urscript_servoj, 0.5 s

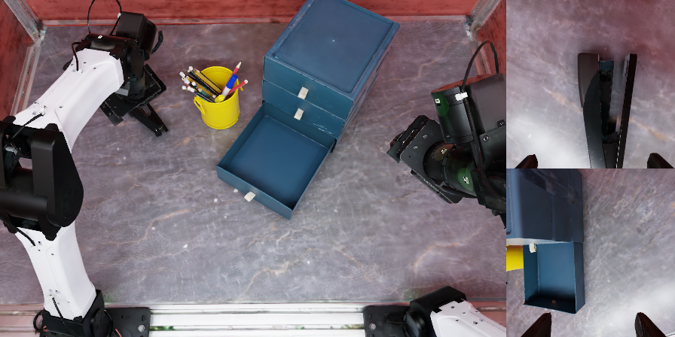R joints 21 64 81 -77 8 57, 233 -239 276, 51 4 -86, -53 -78 -34, 60. L joints -11 120 99 -57 -16 -51, 449 262 87, 25 24 -94, 67 -75 -2, 77. Camera -18 0 822, 39 1 -92, -1 -100 -1
servoj([0.3666, 1.1127, 1.4058, -1.3445, 0.1323, 0.9996]) # right
rq_move(82) # right
servoj([-0.1925, 2.0911, 1.7205, -0.9892, -0.2859, -0.8966]) # left
rq_move(33) # left

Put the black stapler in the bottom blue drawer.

rq_move(83) # right
servoj([-0.1944, 2.1782, 1.6510, -0.8115, -0.2998, -0.8895]) # left
rq_move(30) # left
